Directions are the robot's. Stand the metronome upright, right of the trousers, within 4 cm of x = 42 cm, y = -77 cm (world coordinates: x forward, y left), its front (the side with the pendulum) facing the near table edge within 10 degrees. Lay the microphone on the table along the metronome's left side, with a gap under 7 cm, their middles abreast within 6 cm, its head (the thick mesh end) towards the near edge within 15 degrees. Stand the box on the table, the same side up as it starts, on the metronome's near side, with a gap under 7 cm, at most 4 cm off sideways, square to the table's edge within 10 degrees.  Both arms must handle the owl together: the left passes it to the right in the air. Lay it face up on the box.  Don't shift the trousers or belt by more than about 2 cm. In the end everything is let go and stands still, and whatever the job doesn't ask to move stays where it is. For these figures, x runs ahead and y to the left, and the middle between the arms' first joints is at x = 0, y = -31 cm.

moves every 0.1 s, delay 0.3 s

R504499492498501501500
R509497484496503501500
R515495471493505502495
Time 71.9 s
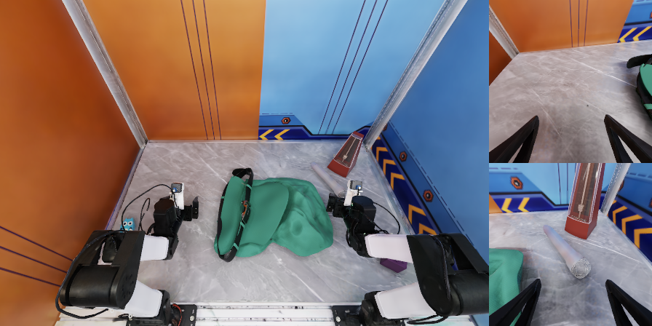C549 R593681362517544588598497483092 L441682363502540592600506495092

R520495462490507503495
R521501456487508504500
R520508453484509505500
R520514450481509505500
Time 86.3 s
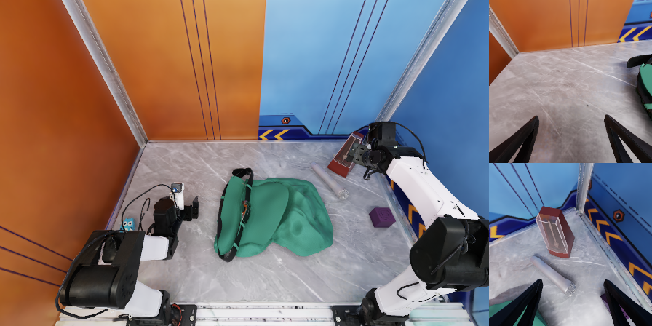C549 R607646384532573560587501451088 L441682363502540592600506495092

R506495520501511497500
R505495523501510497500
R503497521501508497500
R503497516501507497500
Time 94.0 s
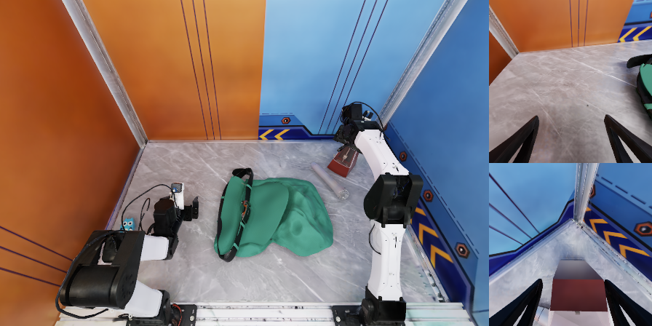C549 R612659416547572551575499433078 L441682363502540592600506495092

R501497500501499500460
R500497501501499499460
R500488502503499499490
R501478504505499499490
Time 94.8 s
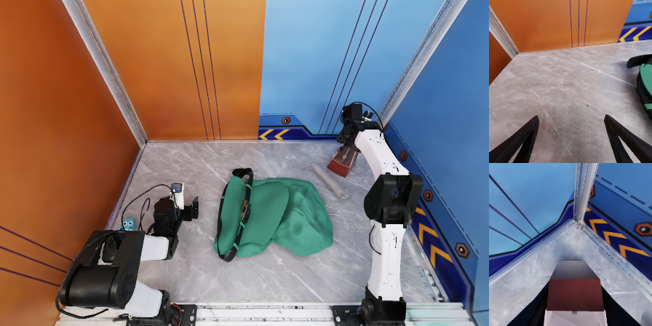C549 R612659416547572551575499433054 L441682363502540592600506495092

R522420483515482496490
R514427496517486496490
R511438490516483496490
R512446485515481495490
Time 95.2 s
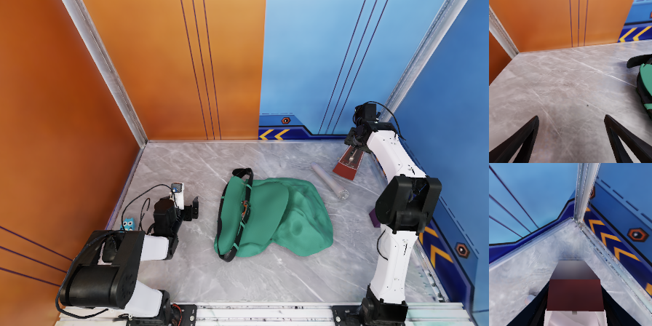C549 R617654410540574554582498442054 L441682363502540592600506495092

R512451480513480496490
R513453478514478495490
R514453478516478494490
R510456480517477494490
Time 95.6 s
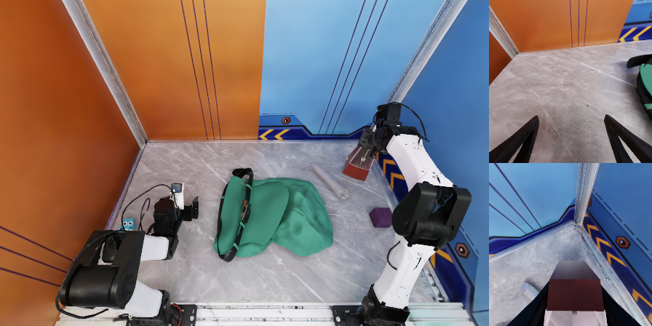C549 R621648402531574560589499454054 L441682363502540592600506495092

R505464482516476494490
R503472485517475494490
R500478487516475494490
R497484492514478495490
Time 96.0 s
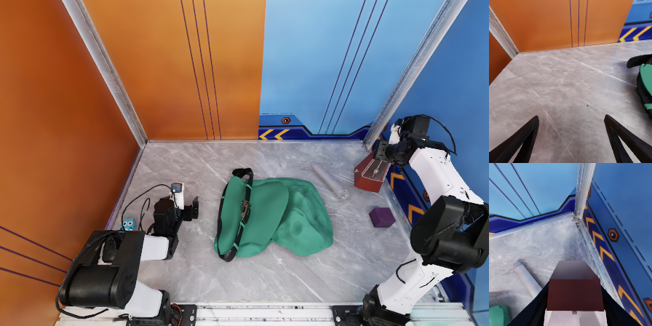C549 R628649388521575562595500469054 L441682363502540592600506495092

R495484499514481496490
R494481505514484496490
R494478507514486496490
R494481507512488497490
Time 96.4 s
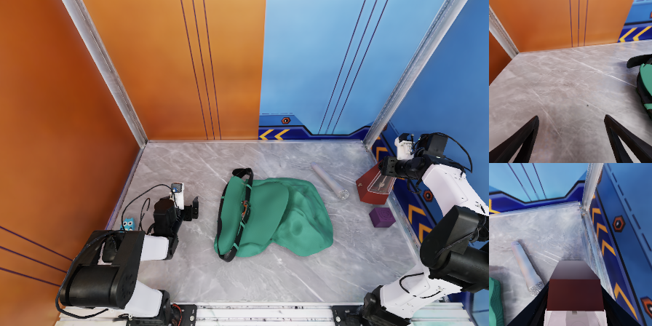C549 R630657378509576564599501484054 L441682363502540592600506495092

R494481507510491498490
R495484506508493500490
R494487505507494500490
R494490504506494501490
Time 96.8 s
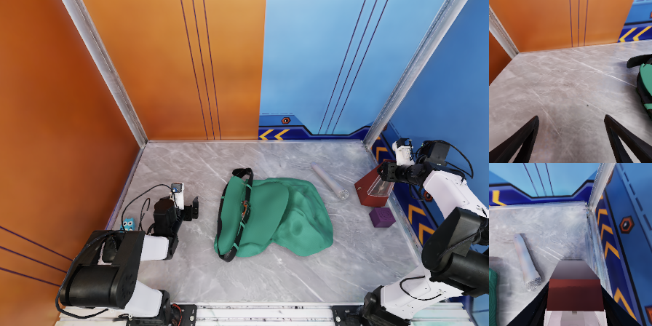C549 R629659376505574567600499494054 L441682363502540592600506495092

R494492503505494501490
R494495502504495502490
R493498501503495502490
R493497501503496502490
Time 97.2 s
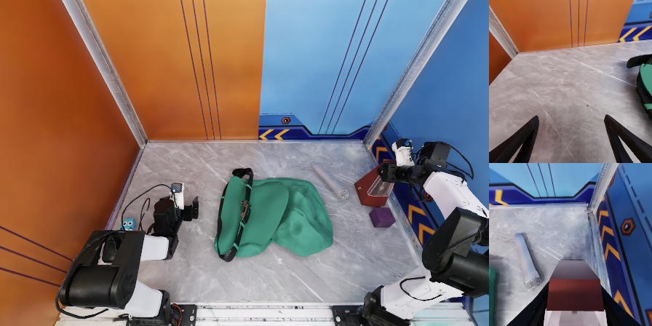C549 R629659376504573568600499496054 L441682363502540592600506495092

R493497501502496502490
R494497500502496502490
R494497500501496502490
R494497500501496502490
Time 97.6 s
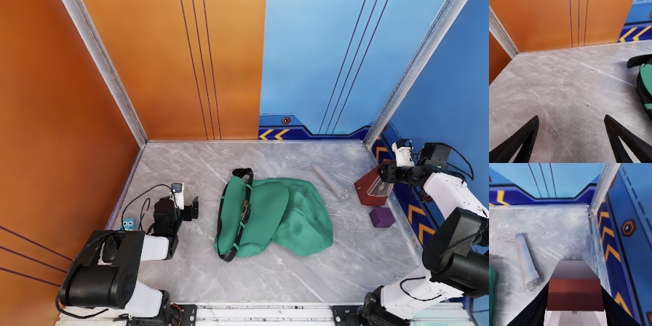C549 R629659377503572569600499497054 L441682363502540592600506495092

R494497500502496502490
R494497501501497502490
R494497501501497502490
R495497501
R497497500
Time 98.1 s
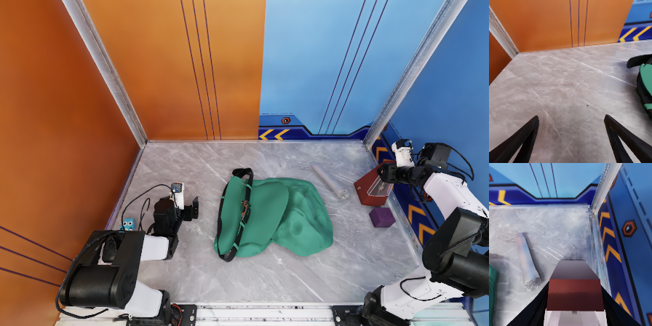C549 R629659377502572569600499498054 L441682363502540592600506495092

R498497501
R498497501
R499497501
R500498500
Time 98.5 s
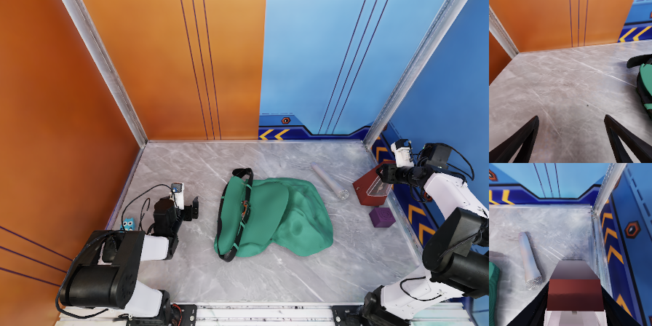C549 R628659376500572569600500501054 L441682363502540592600506495092

R501498500
R500498500
R500498501
R500498501
R500498500
R500498500
R500498501
R500498501
R501498500
R501498500
R501498501
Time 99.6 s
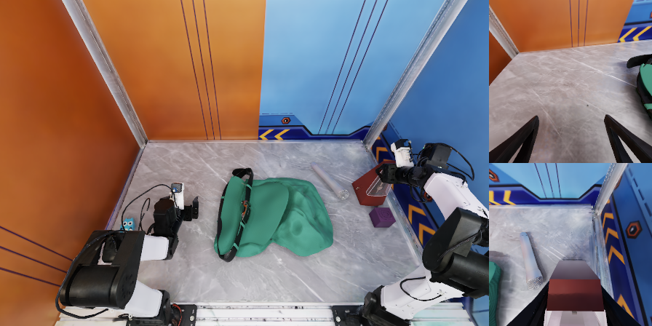C549 R628659376499572569600501501054 L441682363502540592600506495092

hold
R501498501501500499535
R502499501501500499535
R502499501501500499529
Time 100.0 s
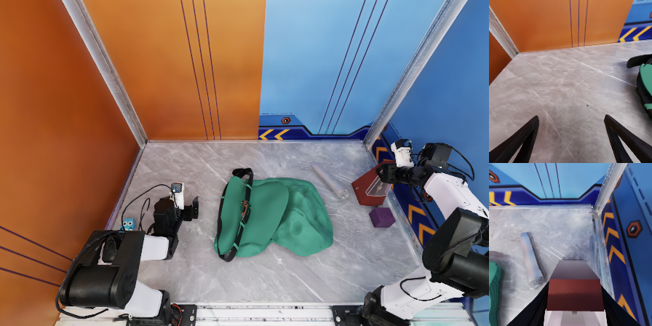C549 R628659376499572569600501500054 L441682363502540592600506495092

R503502500
R503505500
R503506499
R503506499
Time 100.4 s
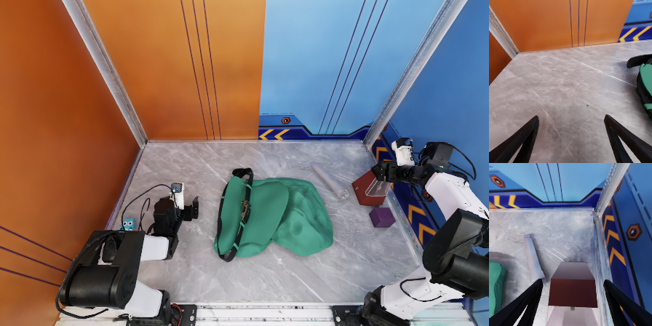C549 R627657377497571571600502501087 L441682363502540592600506495092

R503501496499501498500
R502497493500502497500
R501484486502502496500
R501473479505503496500
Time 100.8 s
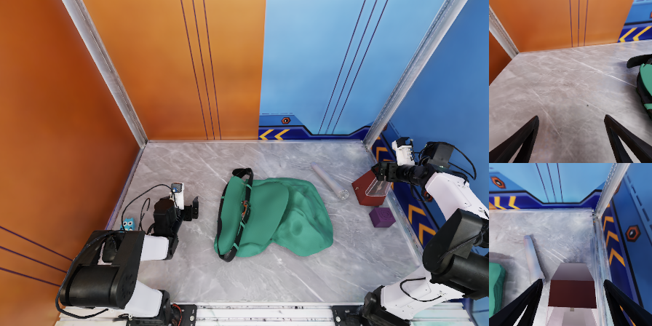C549 R627657377498570571600502501087 L441682363502540592600506495092

R492465477501501495495
R484464477496499496495
R472478486488496496488
R461489495483493496491
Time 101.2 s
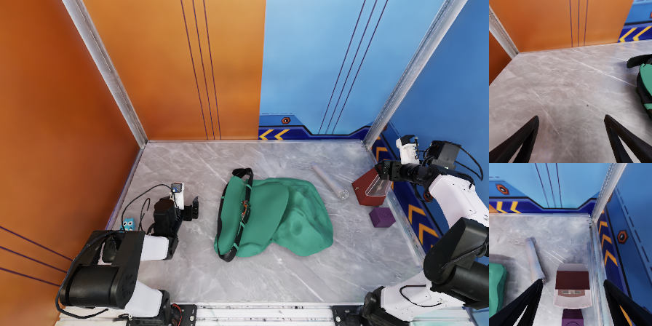C549 R627649374502566575600498500087 L441682363502540592600506495092

R459501497481492496495
R462519500478493497494
R466535502476494497494
R467541505476494496500
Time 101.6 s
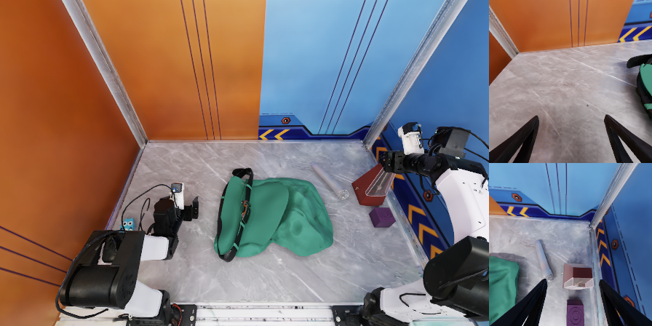C549 R619635373502567574600493504075 L441682363502540592600506495092

R468544507477494496500
R472542508480494496500
R474542509481494496500
R477546509481493496500
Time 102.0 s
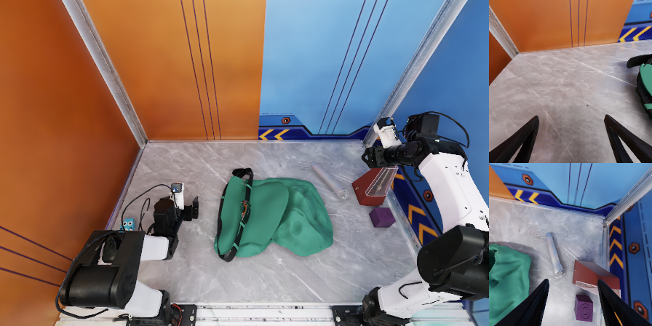C549 R606639377498578562599491514069 L441682363502540592600506495092

R479548510482493496500
R481550510482492496500
R484551508482492496500
R485552508483491496500
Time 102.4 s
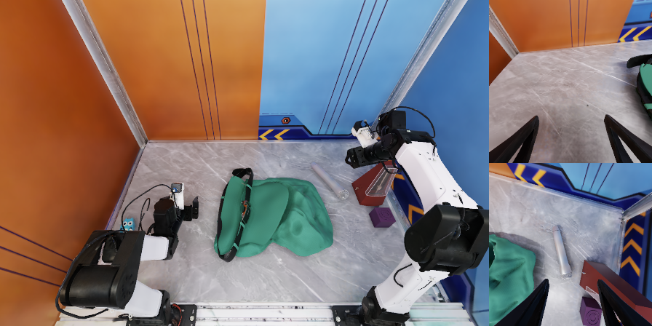C549 R597649382496586550597491523069 L441682363502540592600506495092

R487553506483491496500
R489551503484491496500
R491547500485491497500
R493541497486492497500
